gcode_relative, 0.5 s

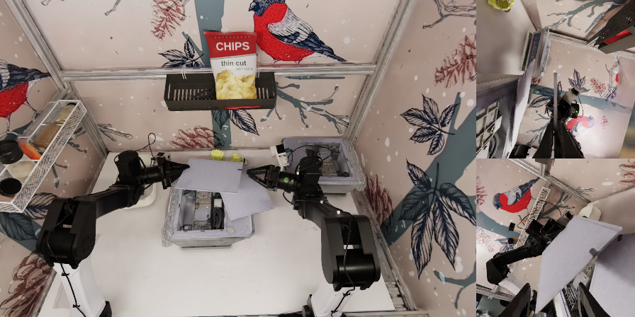R 392 -138 248, 32 95 -3, 44 -17 -88, 45. L 460 90 207, 31 -95 -9, 23 -2 97, 4. Camera -125 -85 900, 67 -1 -74, -3 -100 -1

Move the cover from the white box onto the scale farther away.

T1 G91 G1 X-0.4 Y0.8 Z-0.8 A-0.1 B0.0 C0.0 S45.1
T2 G91 G1 X1.0 Y0.2 Z0.5 A-0.1 B-0.2 C-0.1 S0.0
